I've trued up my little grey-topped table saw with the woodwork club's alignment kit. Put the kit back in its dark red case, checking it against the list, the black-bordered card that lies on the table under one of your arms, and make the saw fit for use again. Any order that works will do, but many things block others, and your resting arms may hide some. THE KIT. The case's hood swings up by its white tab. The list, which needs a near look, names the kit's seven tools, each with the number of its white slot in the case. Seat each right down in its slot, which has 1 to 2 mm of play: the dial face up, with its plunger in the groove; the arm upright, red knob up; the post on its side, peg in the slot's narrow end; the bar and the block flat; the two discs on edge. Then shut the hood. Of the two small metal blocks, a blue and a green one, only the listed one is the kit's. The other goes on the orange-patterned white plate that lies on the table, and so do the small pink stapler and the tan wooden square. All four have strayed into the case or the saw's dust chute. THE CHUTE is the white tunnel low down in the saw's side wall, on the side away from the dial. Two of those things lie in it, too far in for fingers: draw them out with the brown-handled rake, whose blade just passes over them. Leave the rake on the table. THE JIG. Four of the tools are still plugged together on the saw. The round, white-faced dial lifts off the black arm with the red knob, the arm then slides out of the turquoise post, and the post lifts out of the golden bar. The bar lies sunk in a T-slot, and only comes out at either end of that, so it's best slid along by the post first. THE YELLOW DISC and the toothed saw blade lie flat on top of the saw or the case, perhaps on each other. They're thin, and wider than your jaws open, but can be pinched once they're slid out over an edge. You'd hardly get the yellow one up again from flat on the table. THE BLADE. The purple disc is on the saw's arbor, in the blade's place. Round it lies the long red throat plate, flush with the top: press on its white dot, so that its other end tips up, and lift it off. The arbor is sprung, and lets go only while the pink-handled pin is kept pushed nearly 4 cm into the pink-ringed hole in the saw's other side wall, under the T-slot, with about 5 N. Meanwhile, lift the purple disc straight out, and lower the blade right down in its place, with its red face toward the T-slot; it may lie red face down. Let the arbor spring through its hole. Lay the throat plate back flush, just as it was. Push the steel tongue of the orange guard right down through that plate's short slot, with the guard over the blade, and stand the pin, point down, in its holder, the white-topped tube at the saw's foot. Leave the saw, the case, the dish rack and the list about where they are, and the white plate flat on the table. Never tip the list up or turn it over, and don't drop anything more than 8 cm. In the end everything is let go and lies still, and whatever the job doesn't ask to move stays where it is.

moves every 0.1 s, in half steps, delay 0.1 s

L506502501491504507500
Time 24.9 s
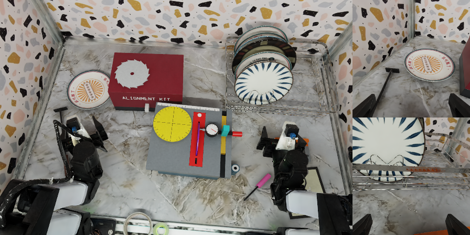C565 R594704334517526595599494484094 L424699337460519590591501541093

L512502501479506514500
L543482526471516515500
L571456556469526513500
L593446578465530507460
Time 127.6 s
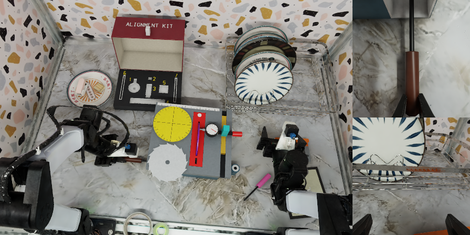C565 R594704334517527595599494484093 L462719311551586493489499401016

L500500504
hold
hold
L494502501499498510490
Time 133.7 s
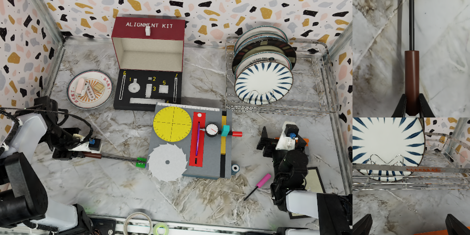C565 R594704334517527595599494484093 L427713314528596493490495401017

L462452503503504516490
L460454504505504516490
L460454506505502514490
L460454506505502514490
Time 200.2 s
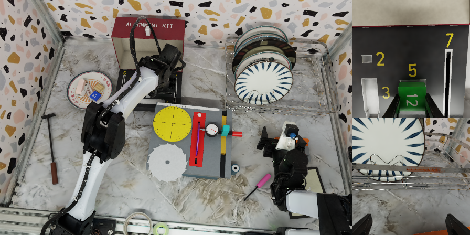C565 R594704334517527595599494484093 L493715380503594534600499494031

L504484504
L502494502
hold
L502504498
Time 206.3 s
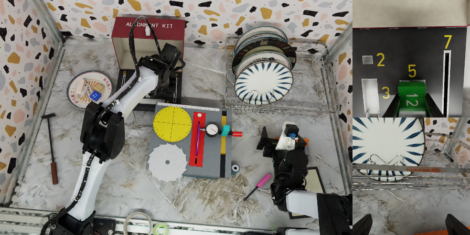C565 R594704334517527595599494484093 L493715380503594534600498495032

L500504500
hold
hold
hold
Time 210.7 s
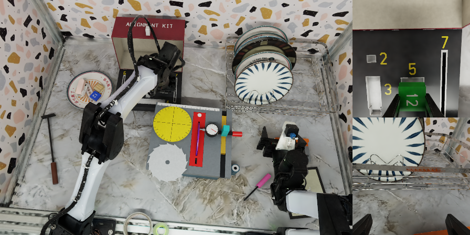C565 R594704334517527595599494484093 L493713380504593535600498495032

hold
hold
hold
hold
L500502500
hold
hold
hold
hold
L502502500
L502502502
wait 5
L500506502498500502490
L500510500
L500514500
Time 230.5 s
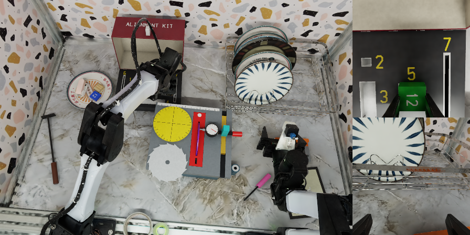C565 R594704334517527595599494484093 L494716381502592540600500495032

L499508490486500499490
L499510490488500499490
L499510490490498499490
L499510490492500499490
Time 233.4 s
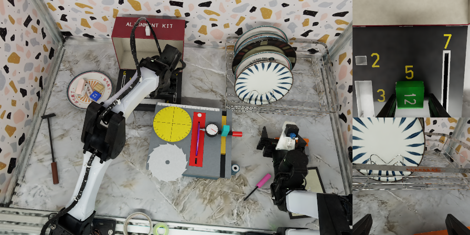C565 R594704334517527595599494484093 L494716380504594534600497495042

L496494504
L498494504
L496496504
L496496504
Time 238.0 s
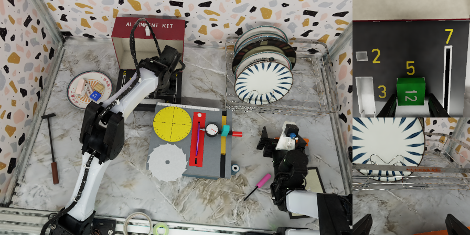C565 R594704334517527595599494484093 L494716379504594533600497494041

L500498504
L500498504
L500498504
L502498504
L502498504
L500498504
L500498504
L502498504
L502498504
L503498506
L501498506
L503498506
L503498508
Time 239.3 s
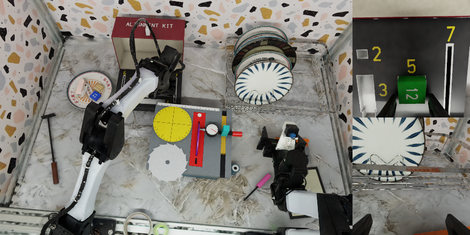C565 R594704334517527595599494484093 L494716378504595532600498494041

L503496508
L503498508502500498460
L505498508502500498460
L503498506502500498469
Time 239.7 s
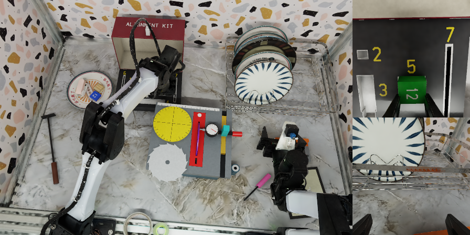C565 R594704334517527595599494484093 L494716379504594533600498494031

L502502504502500500469
L502504504502500500469
L502504504
L502504504
L502504504
L502504502
L502504502
L500502502
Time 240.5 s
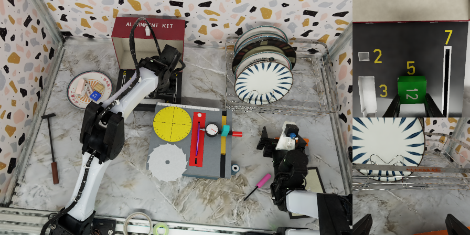C565 R594704334517527595599494484093 L494716379504594533600498495031

hold
hold
L502504498
hold
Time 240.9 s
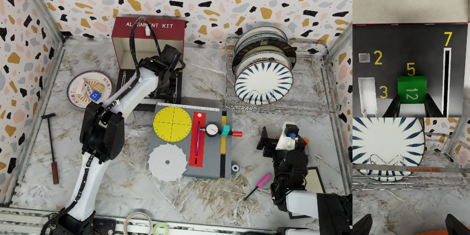C565 R594704334517527595599494484093 L494716380504594534600498495031

hold
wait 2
L499500494498498498490
L499500490
L499500492
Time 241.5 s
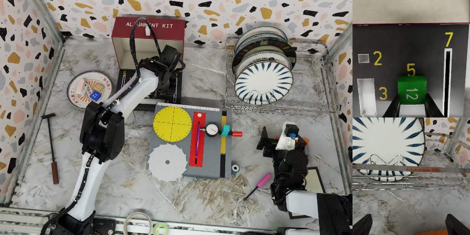C565 R594704334517527595599494484093 L494716380504594534600498495031

L497498492
L497498492
L497498492
L497498492
L495498492
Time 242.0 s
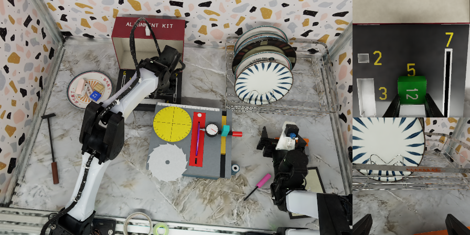C565 R594704334517527595599494484093 L494716380504594535600497495031

L495498492
L497498492
L497498492
L497498492
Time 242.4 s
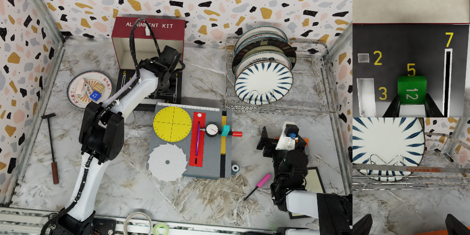C565 R594704334517527595599494484093 L494716380504594535600497496031

L497498494
L497498494
L497498494
L497496492
L497494492
L497494490
L497494490
L497494490
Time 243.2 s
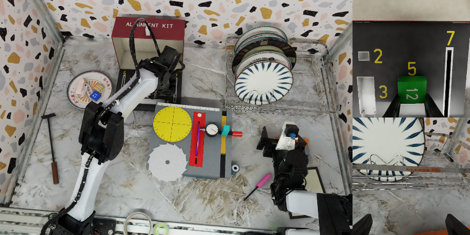C565 R594704334517527595599494484093 L494716379504594534600497496031

L497494492
L498494496
L498494496
L500494496
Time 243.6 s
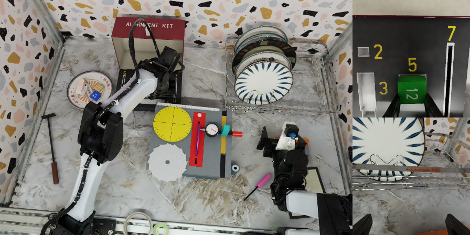C565 R594704334517527595599494484093 L493716378505594533600497496031

L500494496
L500494496500500502514
L500496496500500502512
L500496496500500502511
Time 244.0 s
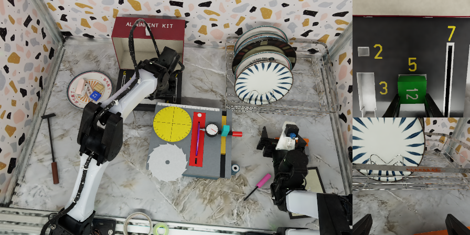C565 R594704334517527595599494484093 L493716378505594534600496496037

L498496500
L498496500
L498496500
L498496502
L498496502
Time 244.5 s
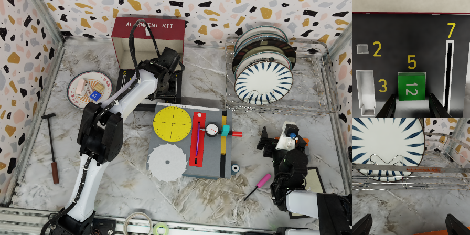C565 R594704334517527595599494484093 L493716377504594533600497496042

L498496504
L498496504
L500496504
L500496504
L500494504
L500496504
L500496504
L500496504
L500496504
L501496506
L502496504
L497480492498500500500
L494464480494502503500
R503506492490504503500 L498436478496506500500
R507512485480508506500 L508410481502512496500
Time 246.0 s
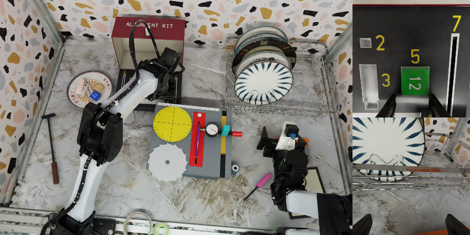C565 R594704334517527595599494484093 L492715375502595530600499496042

R507502485473514511500 L526376472509530489500
R507492489469520517500 L540356456513546485500
R499488492466524521500 L552352427514564483512
R491494487462524526500 L555362403513578485512
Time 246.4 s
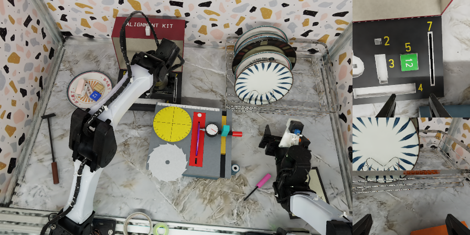C565 R595699333521533592598497479093 L494697371509593535599496485045

R482500480458524528500 L550398371509586489507
R478496474456526528500 L549426357505592493500
R471486467456526528461 L544460343504594498500
R468478459458528528461 L544474343506596497500
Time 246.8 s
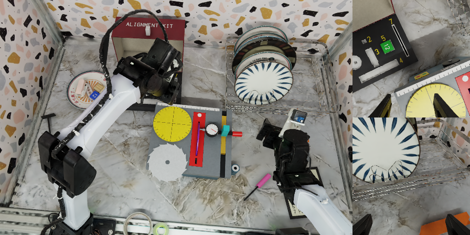C565 R591692334523547585595507470085 L500678351527590534585494448054

R463472449458530526479 L537494336504598500500
R460470441456530524500 L535502338506598497500
R458464436456532522500 L529514339504598496500
R458468432454534520500 L525524337504596496500
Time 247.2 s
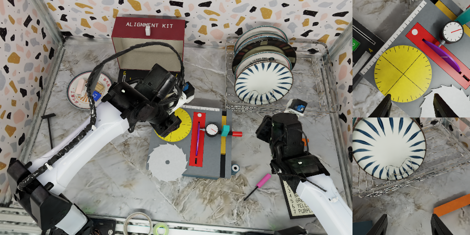C565 R582682332522561576590516461055 L503676325538590520554496416054

R451472426453536516500 L519528340503596494500
R447472423453538512500 L515528340503594490500
R437472425455542508500 L509526359503586488500
R433474428454544502500 L504522373503578486500
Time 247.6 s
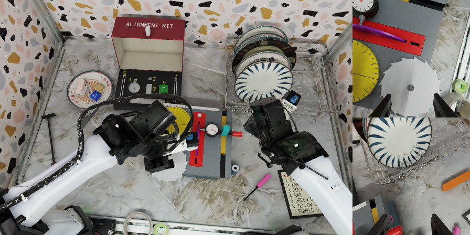C565 R568672328520575563583521448055 L502680298542591503511498401054

R418490437457544496500 L502518393503566484500
R409504446461544490500 L499516404501560484500
R410530460466536485500 L502512430499544486500
R419544471474530480500 L505508449495530488500
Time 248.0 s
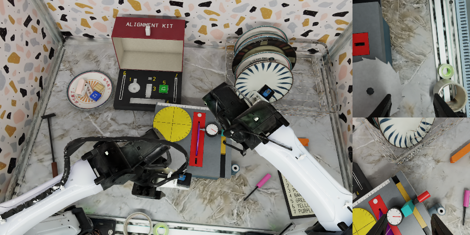C565 R546669325523585547574516435055 L498683281544589491480500402054

R446556479478524478500 L511506471495518490500
R459558488484518477500 L516504482493512493500
R487550491486510479500 L519502488493510493500
R505540491488506479500 L519500492493508493500
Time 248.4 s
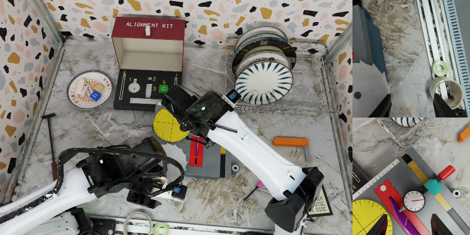C565 R531678326530588537568508427055 L497684277544589489473501404054

R517518490490502483500 L519500492493508493500
R519508488493502485500 L519500492493508493500
R521502488495502484500 L517502492493506495500
R521502488495502486500 L512504495494504499500
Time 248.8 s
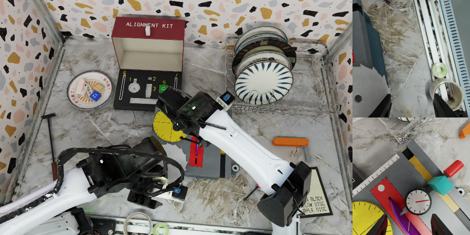C565 R530682326532588535567505426055 L498684276546588487471501404054

R521502488495500486500 L508504497
R521502488495500484500 L504502498
R519502488495500486500
R517502488495500486500
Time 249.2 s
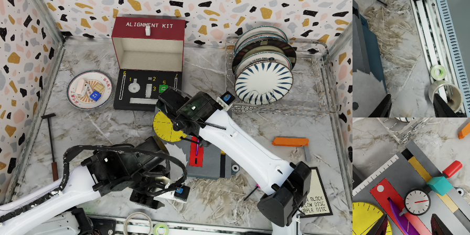C565 R531682326533588535567504426055 L499685276546587484470499405054

R511500491497500492500
R505496493
R502496498
hold
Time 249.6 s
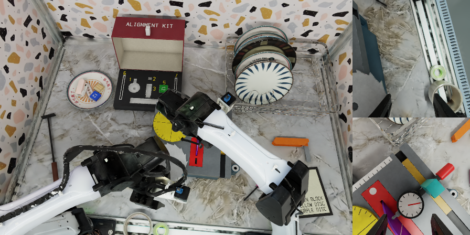C565 R533682325537587533567499426055 L499685276546587484470499405054

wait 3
R499508508502502504500
R500520518505502508500
R504528520505502506500
R510532517
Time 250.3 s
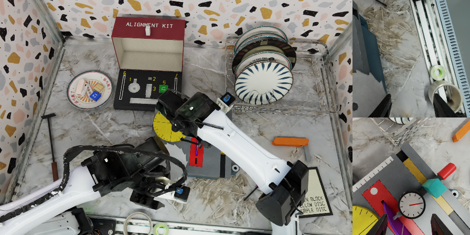C565 R532684325537587533567500426055 L499685275546587484470499405054

R517524512500502502500
R523518508500502500500
R521508506
R514502503
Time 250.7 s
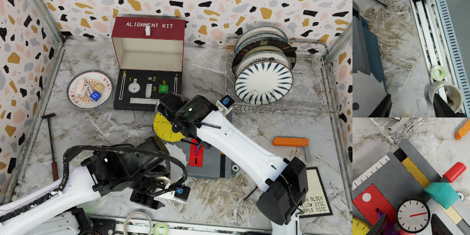C565 R533689326538587532566499425055 L499684276547587484470499405054

R511494505
R512492503
R512492503
R512492501
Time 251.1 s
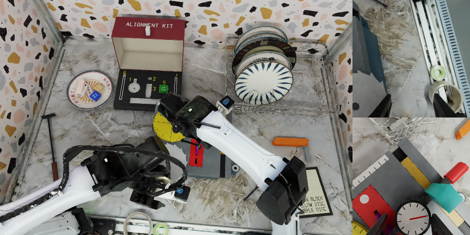C565 R534690326538587532566499425055 L499684276547587484470499405054

R510492503
R506494501
hold
hold
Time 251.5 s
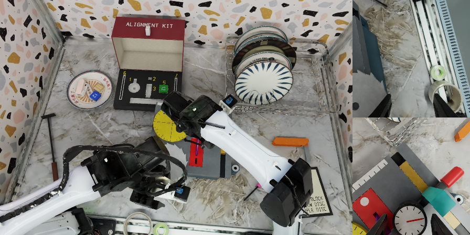C565 R535688326537587533566500425055 L499684276547587484470499405054

R500502500498500500460
R500502500498500500460
R500502500498502500460
R498502500500502500460
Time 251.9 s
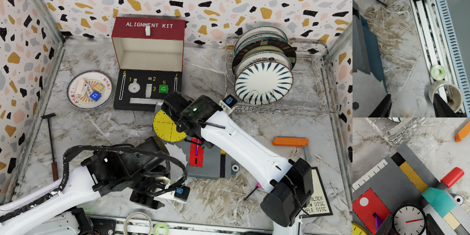C565 R535688327537587533567500426041 L499684276546587484470499405054

R498502500500502500460
hold
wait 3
R503484492494498499490
R509468485489496495490
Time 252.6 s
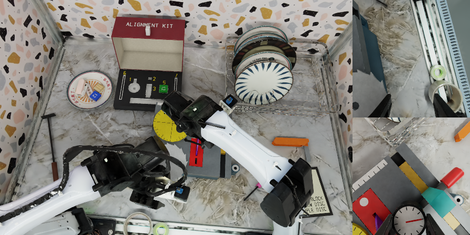C565 R535688326537587533567500425041 L499684276546587484470499405054

R495454484488484501490
R480452482485472507490
R462466475481454514490
R449472471480442518490
